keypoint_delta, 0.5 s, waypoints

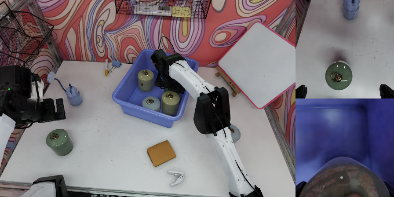R 121 672 629, 25 89 39, 90 -6 -44, 93. L -333 520 363, -10 86 49, 98 0 20, 93. Camera 736, 0 77 64, 100 0 0

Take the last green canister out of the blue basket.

R500495497504496503496500507 L500500500505501500496501498
